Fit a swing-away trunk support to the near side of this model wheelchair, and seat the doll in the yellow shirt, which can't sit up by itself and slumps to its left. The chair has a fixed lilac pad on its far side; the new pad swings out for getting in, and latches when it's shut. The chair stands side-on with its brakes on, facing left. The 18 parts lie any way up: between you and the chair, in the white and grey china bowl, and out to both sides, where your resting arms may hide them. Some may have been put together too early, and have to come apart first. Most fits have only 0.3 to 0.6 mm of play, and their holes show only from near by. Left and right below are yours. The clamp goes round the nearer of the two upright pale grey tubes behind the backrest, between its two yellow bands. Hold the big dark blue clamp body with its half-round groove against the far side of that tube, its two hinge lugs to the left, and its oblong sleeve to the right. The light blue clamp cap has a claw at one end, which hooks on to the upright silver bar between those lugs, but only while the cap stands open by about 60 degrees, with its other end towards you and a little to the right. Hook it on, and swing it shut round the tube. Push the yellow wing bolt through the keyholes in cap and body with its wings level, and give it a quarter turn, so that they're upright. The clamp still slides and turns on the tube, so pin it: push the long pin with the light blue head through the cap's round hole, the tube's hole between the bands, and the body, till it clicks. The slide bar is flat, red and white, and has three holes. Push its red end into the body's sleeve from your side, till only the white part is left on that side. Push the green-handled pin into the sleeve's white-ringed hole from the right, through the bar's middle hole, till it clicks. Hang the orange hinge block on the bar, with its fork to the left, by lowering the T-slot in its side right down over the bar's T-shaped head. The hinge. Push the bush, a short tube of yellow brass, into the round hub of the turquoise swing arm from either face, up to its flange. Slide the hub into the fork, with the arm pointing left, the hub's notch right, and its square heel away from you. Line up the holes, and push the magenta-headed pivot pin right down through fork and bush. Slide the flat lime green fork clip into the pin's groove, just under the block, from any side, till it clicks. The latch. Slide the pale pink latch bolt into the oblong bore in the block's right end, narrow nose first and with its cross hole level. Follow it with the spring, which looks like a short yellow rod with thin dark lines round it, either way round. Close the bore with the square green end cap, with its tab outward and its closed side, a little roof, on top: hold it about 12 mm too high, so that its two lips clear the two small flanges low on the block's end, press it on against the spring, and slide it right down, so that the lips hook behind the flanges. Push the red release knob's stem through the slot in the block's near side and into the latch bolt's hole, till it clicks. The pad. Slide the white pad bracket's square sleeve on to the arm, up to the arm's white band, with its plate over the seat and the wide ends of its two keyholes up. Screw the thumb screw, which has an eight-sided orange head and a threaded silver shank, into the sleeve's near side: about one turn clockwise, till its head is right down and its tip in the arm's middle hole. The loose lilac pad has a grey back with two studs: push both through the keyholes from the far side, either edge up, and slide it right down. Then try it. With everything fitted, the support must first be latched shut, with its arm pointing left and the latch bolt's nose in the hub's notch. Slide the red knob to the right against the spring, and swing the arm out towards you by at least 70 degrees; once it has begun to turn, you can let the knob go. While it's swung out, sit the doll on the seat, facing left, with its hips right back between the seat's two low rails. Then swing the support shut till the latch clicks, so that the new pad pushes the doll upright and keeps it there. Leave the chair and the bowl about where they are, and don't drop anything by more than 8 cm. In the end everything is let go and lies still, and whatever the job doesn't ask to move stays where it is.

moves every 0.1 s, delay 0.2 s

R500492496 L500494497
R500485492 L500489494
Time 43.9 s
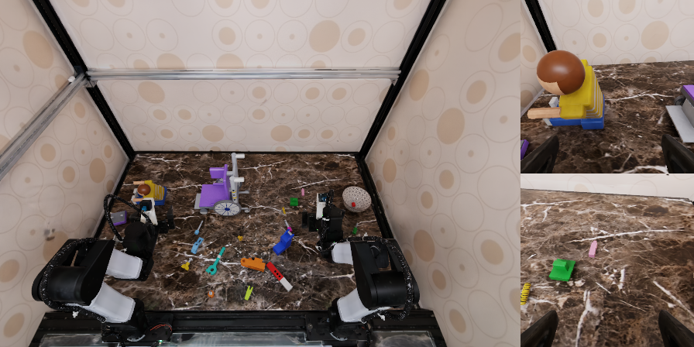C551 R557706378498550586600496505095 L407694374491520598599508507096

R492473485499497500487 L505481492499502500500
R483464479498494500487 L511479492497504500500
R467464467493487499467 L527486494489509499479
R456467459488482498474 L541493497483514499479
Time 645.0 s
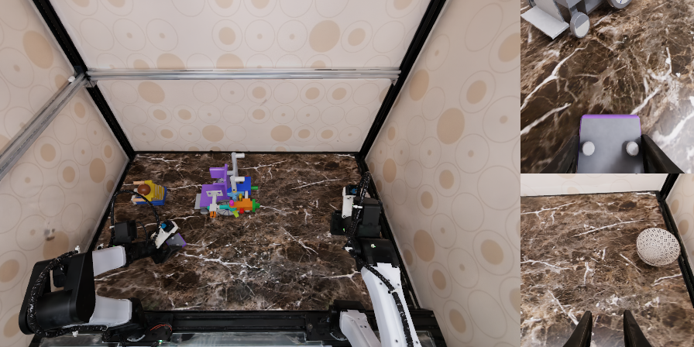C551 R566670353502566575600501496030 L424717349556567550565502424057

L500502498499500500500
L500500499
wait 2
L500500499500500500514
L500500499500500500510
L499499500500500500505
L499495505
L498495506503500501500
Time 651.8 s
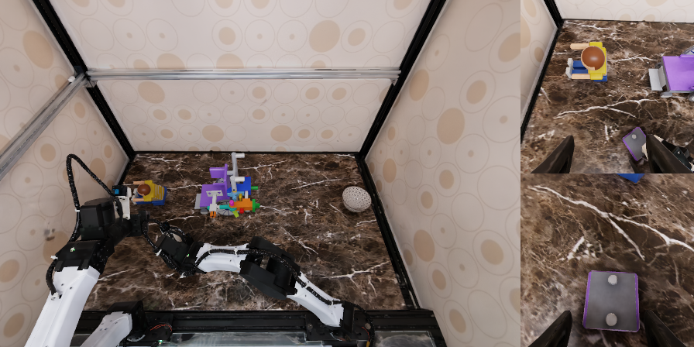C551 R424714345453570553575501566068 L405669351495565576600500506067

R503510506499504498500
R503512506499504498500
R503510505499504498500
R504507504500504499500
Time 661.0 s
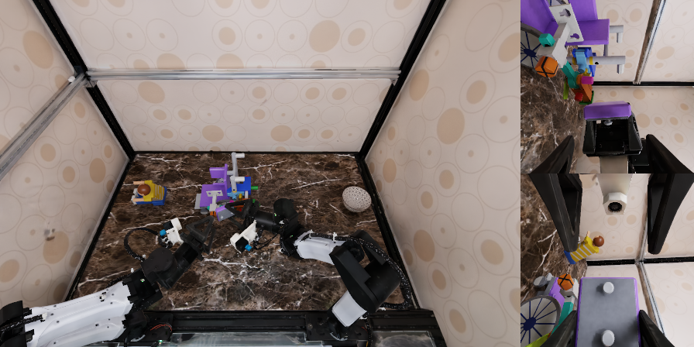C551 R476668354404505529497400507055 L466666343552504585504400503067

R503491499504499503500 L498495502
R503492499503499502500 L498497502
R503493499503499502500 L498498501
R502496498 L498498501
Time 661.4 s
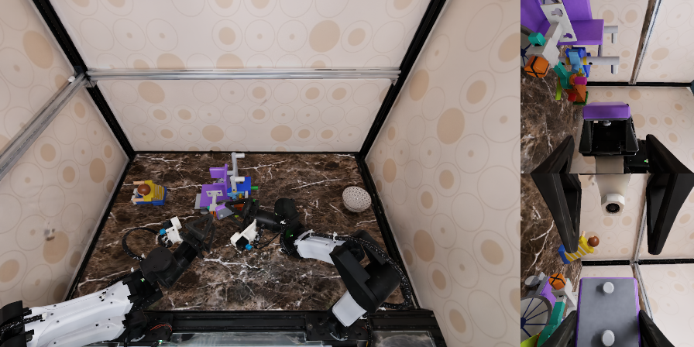C551 R476666354404501528499400503055 L466664343552502586502400502067

R501497498
R501499498
hold
hold
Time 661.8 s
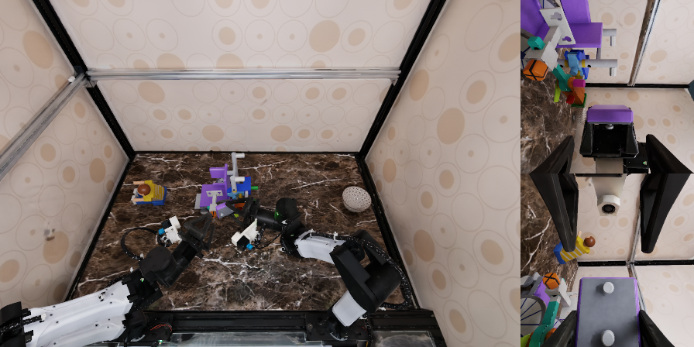C551 R476664354404500527501400501055 L466664343551501586501400501067

hold
hold
hold
hold
hold
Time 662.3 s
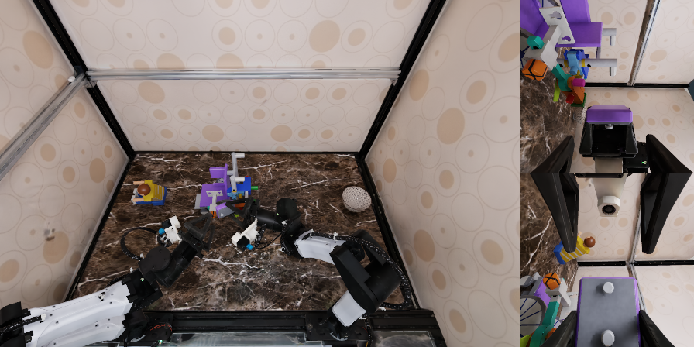C551 R476665354404500527501400501055 L466664343551501586501400501067

hold
hold
L504501507
L508501512501499501500
L509501513
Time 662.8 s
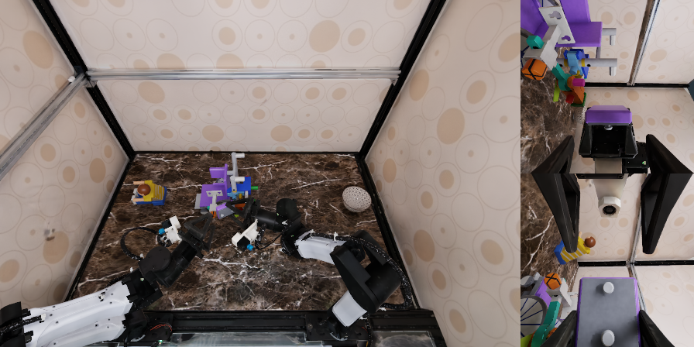C551 R476664354404500527501400501055 L466663344551501586501400501067

L509501512
L507499510
L506492509503499498500
L507493508503500499500
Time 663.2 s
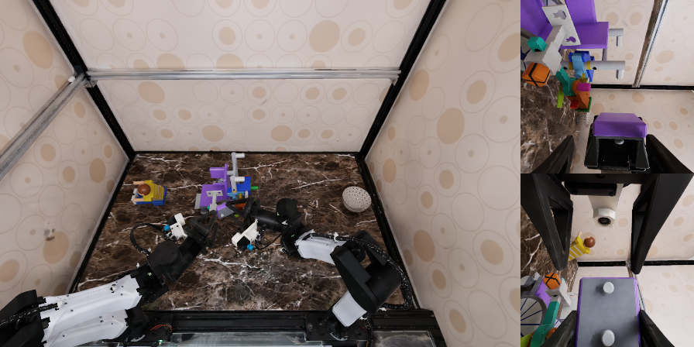C551 R476664354404500527501400501055 L468666348550504586503400503067

L505496507
L504498507
L505499508502499500500
L505499506
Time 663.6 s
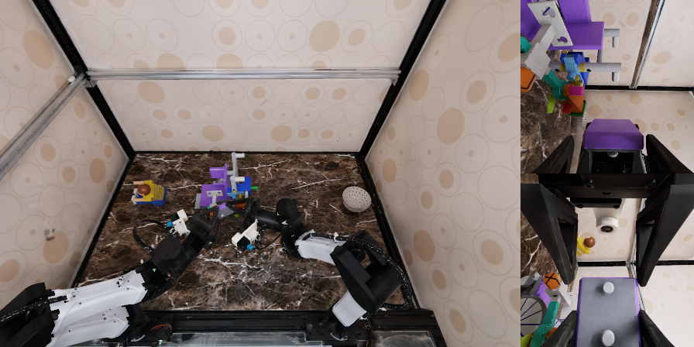C551 R476664354404500527501400501055 L470665351550503587501400502067

L503498504
L501497501
L500498501
hold
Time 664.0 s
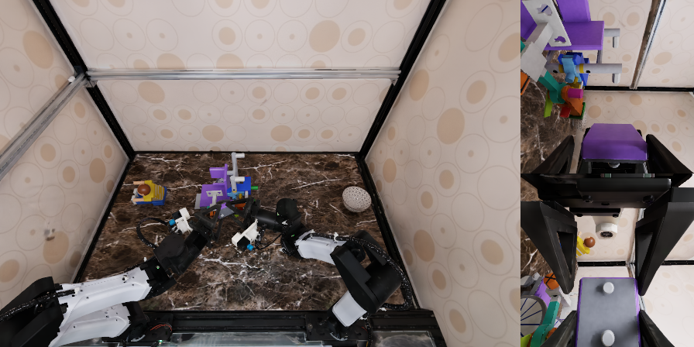C551 R476664354404500527501400501055 L471665352550502587501400502067

L500499501502499501495
L500500501501499501495
L500500501501500501490
L500500500500500501490
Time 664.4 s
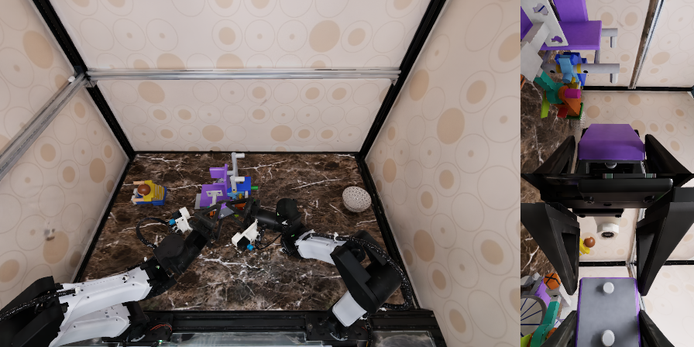C551 R476664354404500527501400501055 L471664352550501587501400501064

L500500500500500501490
L499501500500500500490
L500501500500500500495
L500501500500500500495
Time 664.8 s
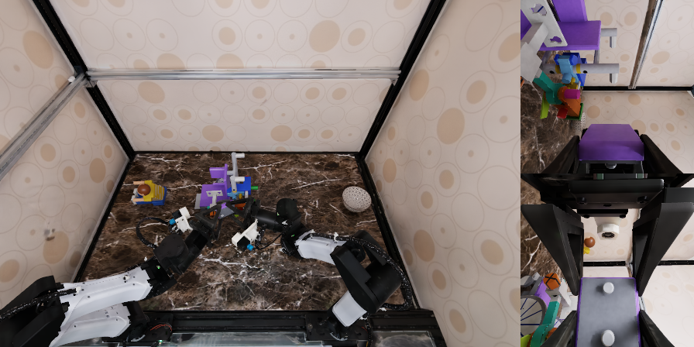C551 R476664354404500527501400501055 L471664352550501587501400500055

L499501500500500500495
L500501500500500500505
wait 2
R500500500499500500514
R500500500499500500512
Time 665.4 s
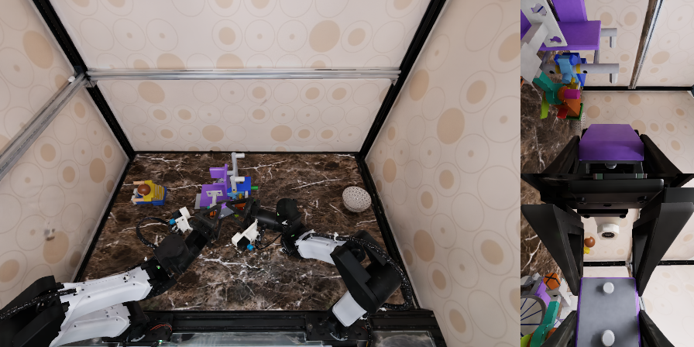C551 R476664354404500527501400501055 L471664352550501587501400500055

R500500500499500500507
hold
hold
hold
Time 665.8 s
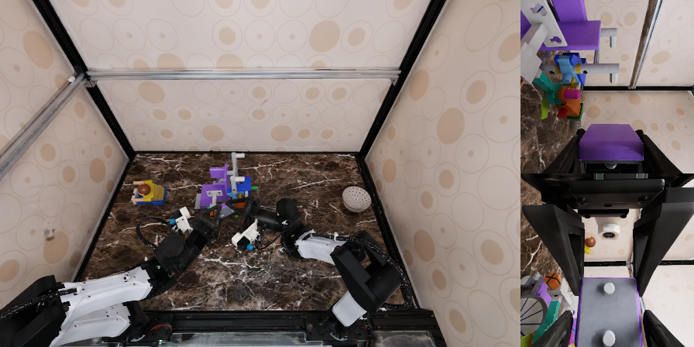C551 R476665354404500527500400501067 L471664352550501587502400500055

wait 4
R513500497
R527499493
R546497493493506502500 L498510498496500505500
R556493493486512504500 L497519497492500509500
R558493497475520509500 L492533493486500517500
R556497502466527513500 L487543489481500522500
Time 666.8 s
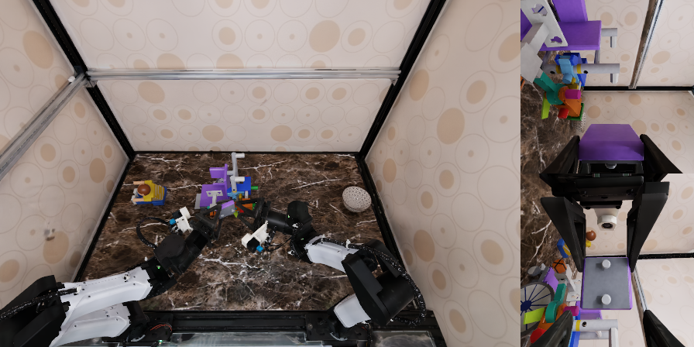C551 R487664353406500533502400504067 L471665352550503587503400501055

R556507509460532517500 L479549484476501526500
R558516515456536520500 L471552480472502529500
R562525520454539522500 L461547475468503525500
R564529523453540523500 L455542469464504522500
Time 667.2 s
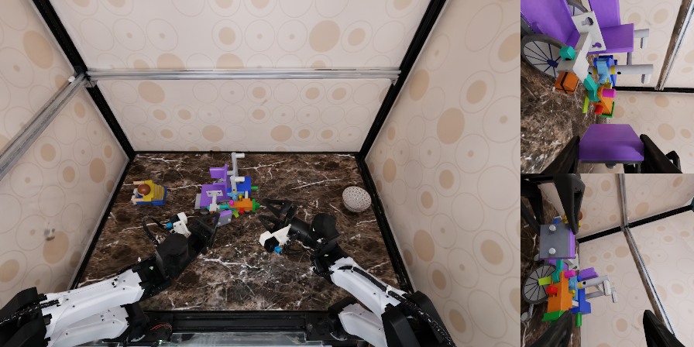C551 R507658350419498558524407529067 L466676349546528584523405519055

R567532524454541524500 L452526463462505510500
R568535523454541524500 L453511457461506499500
R568532519455541525500 L462492453466506487500
R568524515458541525500 L474478449470508478500
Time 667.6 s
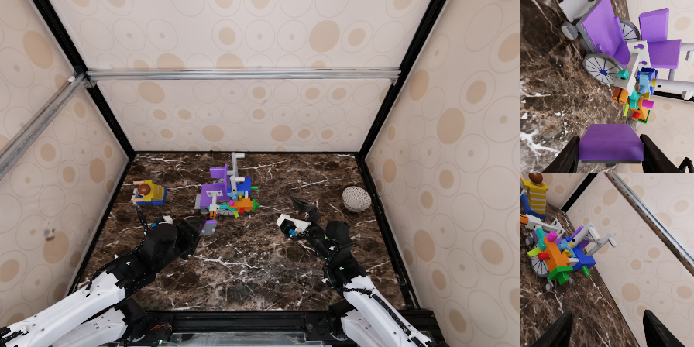C551 R524662355442509581554430546067 L452680345541553574532415542055

R566516507461540525500 L489464449478510471500
R563515499463539524500 L497452452485511467500
R555515491466536522500 L505440459494513465500
R548516487469533520500 L508429466502514464500
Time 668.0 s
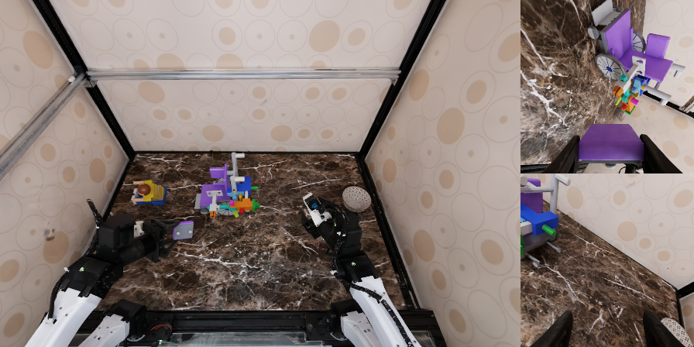C551 R545666360474533591586464538067 L438668337550556566512420559055

R539515484474528517500 L505423487511516468500
R533513483477525515500 L501421506518518472500
R524509485483519512500 L494437532520520481500
R518504488487515509500 L487452552523520488500
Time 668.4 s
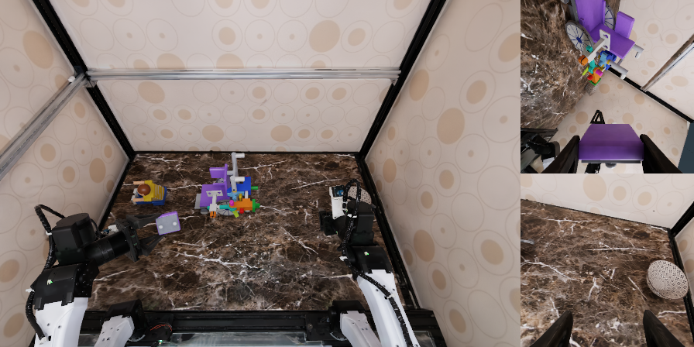C551 R561669356496557582599493510067 L433645335567530568485416552055

R498497499494507513500 L485473564523518496500
R481489509499500517500 L485486569525515501500
R460476521503494526500 L493500569527512504500
R444465529506490533500 L500509568527510506500
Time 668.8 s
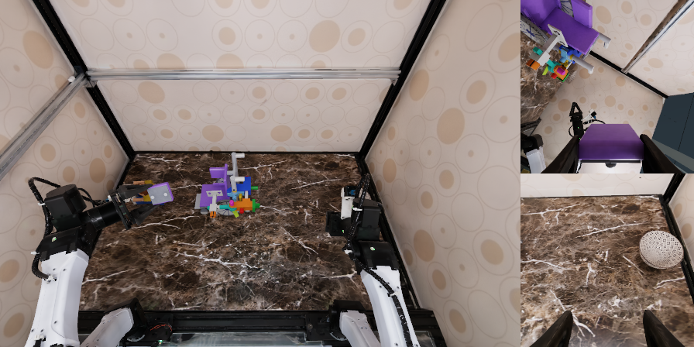C551 R564670353499564577600503498067 L427641354577515561481413545055

R433451538504491538500 L511520562528509507500
R428442544502493539500 L516532558525508506500
R426440549497498536500 L522541549525506505500
R426443550492503533500 L526546543524505505500
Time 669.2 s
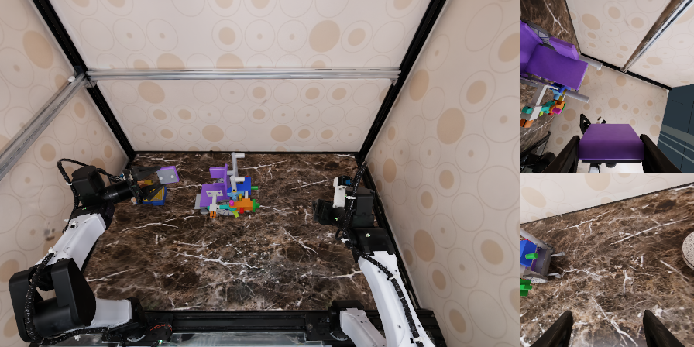C551 R549663360476561575595532504067 L425651378582507556488405530055

R426454549488508528500 L533547530524504504500
R427465546484512524500 L537546522525503503500
R427481540482516519500 L541537510523502501500
R428491536482519515500 L543530502521501500500
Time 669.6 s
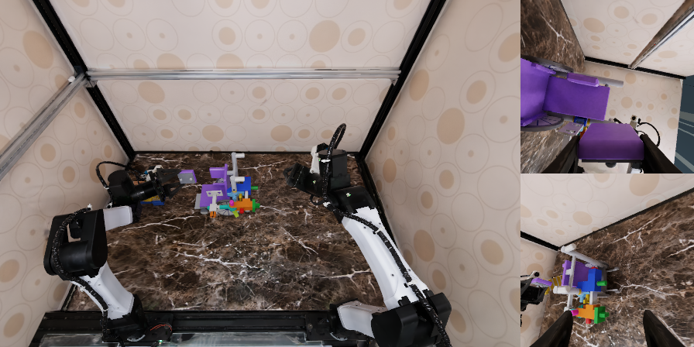C551 R521644378455555570578563501067 L436674392587501550493401513055

R426502528482521512500 L543510497516500500500
R425509523484522510500 L542496496512499499500
R424519513485522507500 L534489498508498499500
R425526505487522506500 L526492500505497500500
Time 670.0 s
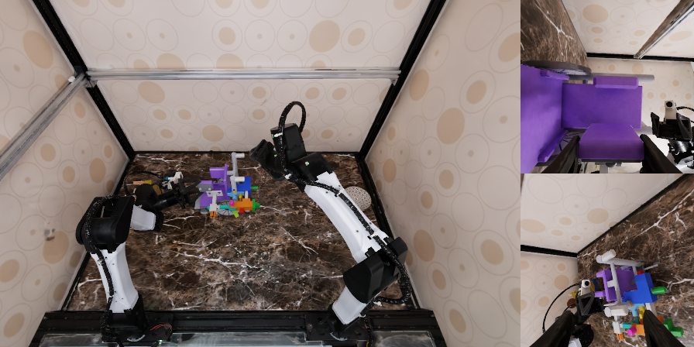C551 R493640387455560566566573479067 L450684391589495546494400500055

R429533494488520504500 L514496502502496500500
R435537487490518503500 L506498502502496500500
R447539482491514501500 L502498501
R456539480492511500500 L502498500
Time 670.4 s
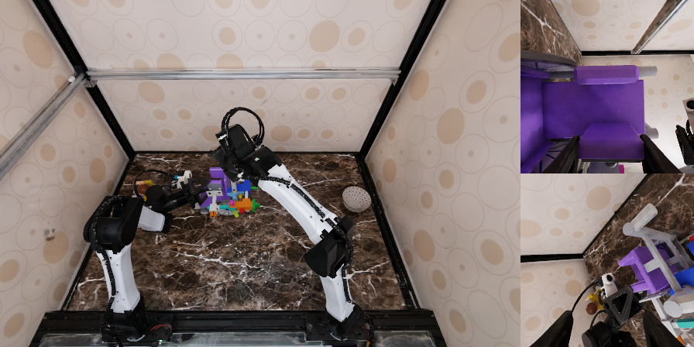C551 R469645386459564565557574463067 L456682391588493547494400497055

R471538481493505498500 L503498500
R481535482494500497500 L503498499
R491531487495497496500 L503498499
R494524490497496497500 L502498499
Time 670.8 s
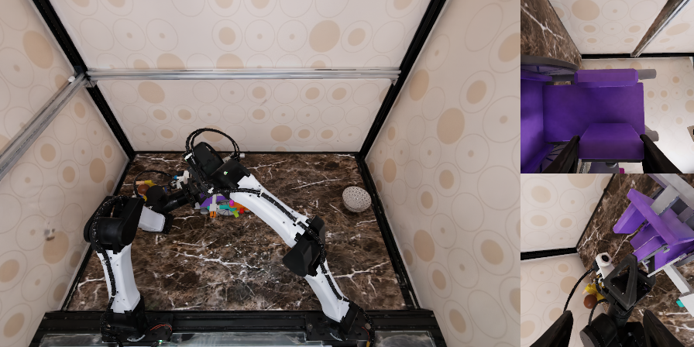C551 R453657377462570560553570452067 L456682392587493549494400496055

R494508494499496500500 L501497499
R493496496502497502500 L500497499
R493488498503497503500 L500497499
R494488498503498502500 L500497500
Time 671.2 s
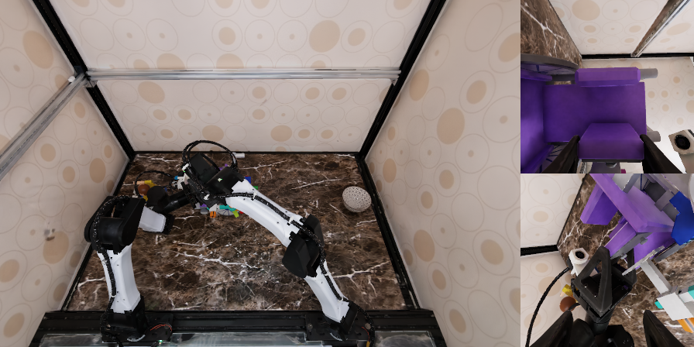C551 R454666375465576555558564449067 L457683391587493549494400496055

R495490498503498502500 L501497500
R495490498503498502500 L500497500
R496491498503498501500 L500498500
R497493499
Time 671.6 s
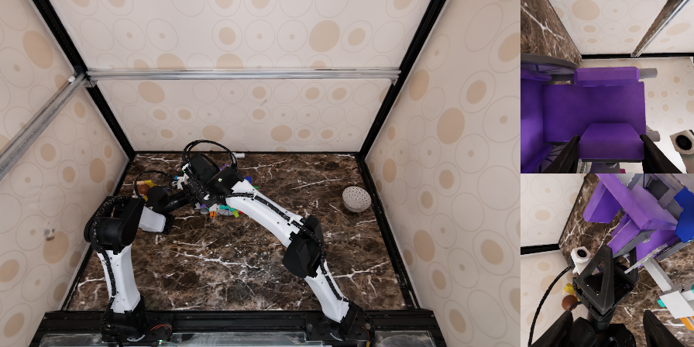C551 R453665375464575555557565450067 L457683391587493549494400496055

R499496500
R500499501
R500499502
R500499502
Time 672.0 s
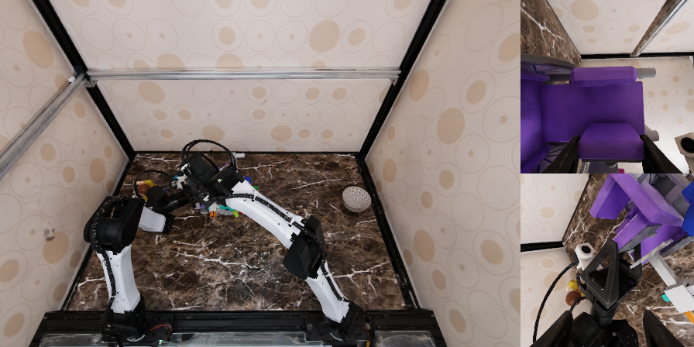C551 R452663374462574556557566452067 L457682391587493549494400495055

R500499502
R500499502
hold
R501502501
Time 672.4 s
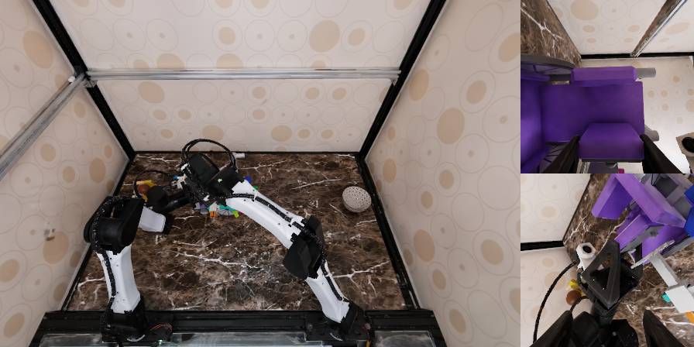C551 R452663374462573556557567452067 L457682391587493549494400495055

R501503501
R501504501
R501504501
R501504500
R501503500
R501503500
R500504500
R501503500
R500503500
R500503500 L498502499497496498500
R501503500 L496503498495493497500
R500503500 L496504498495493497500
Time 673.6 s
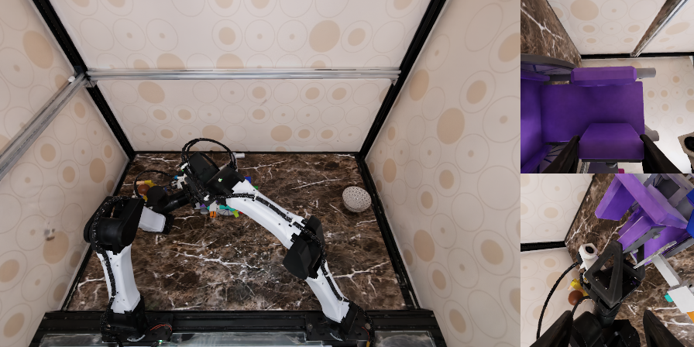C551 R452662374462573557557567453067 L457682391587493549494400495055

R500503500 L497502497497495497500
R500503500 L499499498498496498500
R500503500 L499499496499497498500
R500503500 L500500494
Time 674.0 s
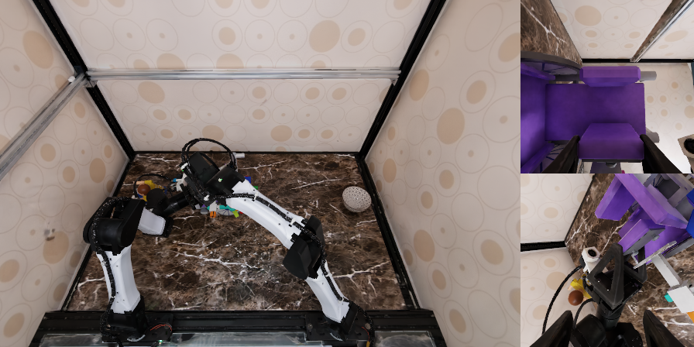C551 R452662374462573557557567453067 L456683391584492553493400497055

R500503500 L500500494
R500503500 L501500494
R500503500 L501499493
R500502500 L501499493
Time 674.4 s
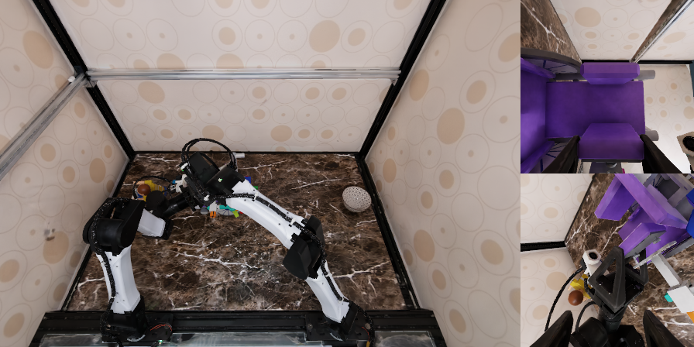C551 R452662374462573557557567453067 L455683389584492554492400497055

R500502500 L500500495
R500502500 L500500497
L500501498
L500501498
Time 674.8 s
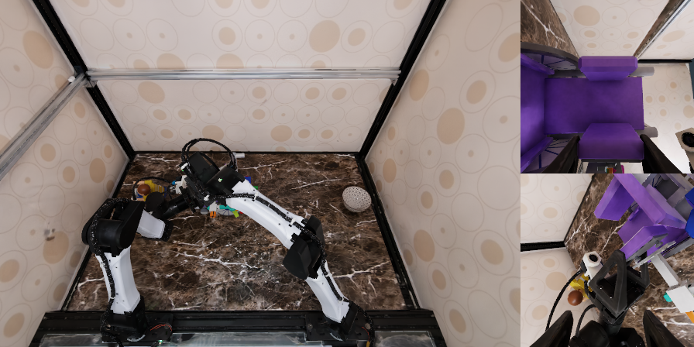C551 R452662374462573557557567453067 L456683388584492554492400497055

L500501498
hold
hold
hold
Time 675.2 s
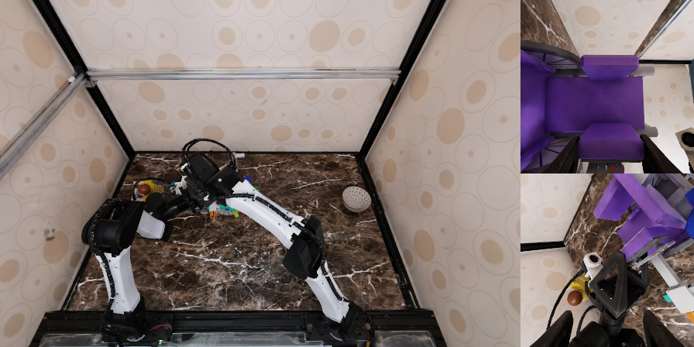C551 R452663374462573557557567453067 L456683388583492555492400498055

hold
hold
hold
L499500499499501500500
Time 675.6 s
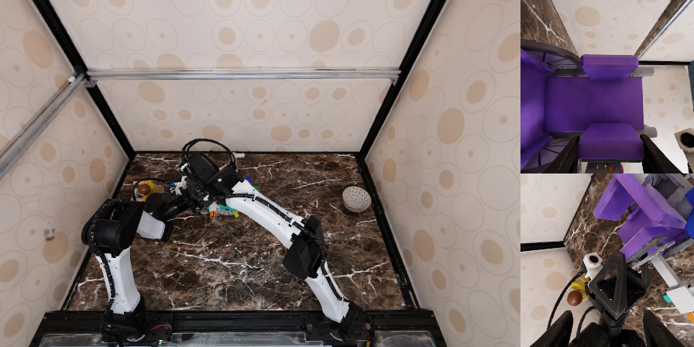C551 R452663374462573557557567453067 L456683388583492555491400498055

L498500499
L498500499
L499502498
L500503497
L501503496499502499500
L501501496
